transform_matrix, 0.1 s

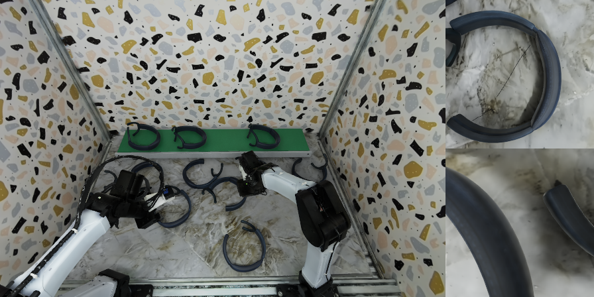R 366 -123 54, 30 16 -94, 24 -97 -9, 19. L 229 202 149, 37 -32 -87, -86 -48 -19, 54. Camera -144 -25 876, 68 0 -74, -1 -100 0
right matrix: 0.924 0.238 0.299 0.366 0.197 -0.967 0.162 -0.123 0.327 -0.091 -0.940 0.054; gripper: 0.019
left matrix: 0.359 -0.857 0.369 0.229 -0.818 -0.479 -0.317 0.202 0.449 -0.187 -0.874 0.149; gripper: 0.054

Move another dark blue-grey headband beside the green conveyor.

right matrix: 0.928 0.222 0.298 0.370 0.183 -0.971 0.154 -0.124 0.323 -0.088 -0.942 0.049; gripper: 0.000
left matrix: 0.345 -0.880 0.325 0.221 -0.836 -0.446 -0.319 0.203 0.426 -0.162 -0.890 0.139
